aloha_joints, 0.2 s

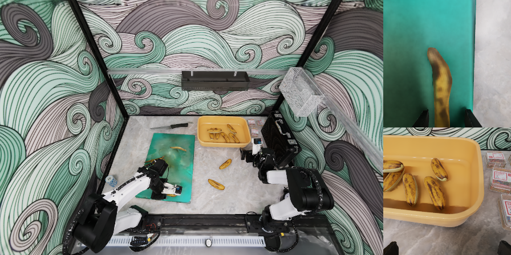R joints -1 89 21 43 -9 -2, 384 -287 88, 91 14 -39, 13 -99 -3, 93. L joints -24 69 30 -48 14 72, 135 198 28, -4 -25 -97, -99 13 1, 33. Camera -134 62 892, 65 0 -76, 0 -100 0
[-0.421, 1.197, 0.531, -0.845, 0.246, 1.254, 0.35, -0.020, 1.553, 0.374, 0.757, -0.153, -0.031, 1.00]

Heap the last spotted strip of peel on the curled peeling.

[-0.421, 1.214, 0.531, -0.818, 0.247, 1.254, 0.37, -0.020, 1.553, 0.374, 0.757, -0.153, -0.031, 1.00]
